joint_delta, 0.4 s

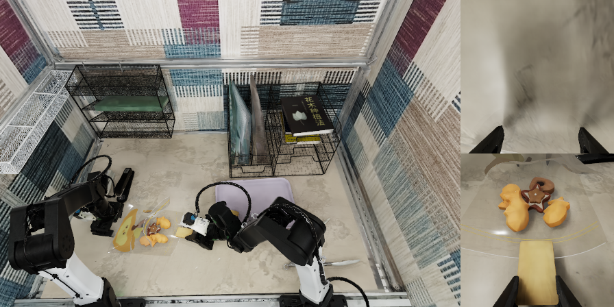R joints 51 111 41 37 -24 -15, 232 83 37, 16 85 -50, 98 -19 -1, 34. L joints 12 99 55 -46 -2 -70, 275 368 21, 0 3 -100, 99 -13 -1, 70. Camera -123 -68 909, 63 0 -77, -2 -100 -2

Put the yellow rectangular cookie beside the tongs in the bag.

R528591578514527514466 L500500500500500500501
